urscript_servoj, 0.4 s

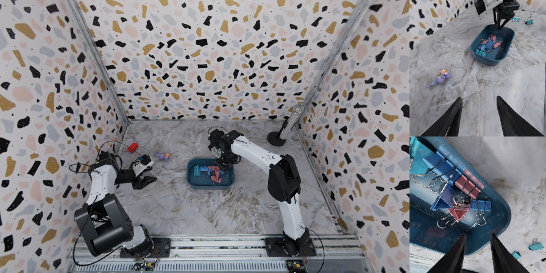R joints 39 123 108 -73 5 -3, 338 -49 89, 8 -6 -100, 65 -75 9, 38. L joints 28 82 56 -63 53 88, 265 296 153, 39 -70 -59, -87 -49 0, 59. Camera -123 74 891, 64 -2 -77, -1 -100 2
servoj([0.6779, 2.1551, 1.8824, -1.2750, 0.0929, -0.0467]) # right
rq_move(149) # right
servoj([0.4907, 1.4269, 0.9743, -1.0970, 0.9192, 1.5379]) # left
rq_move(89) # left

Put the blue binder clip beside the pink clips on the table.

servoj([0.6666, 2.1858, 1.7495, -1.1208, 0.1196, -0.0906]) # right
rq_move(152) # right
rq_move(87) # left
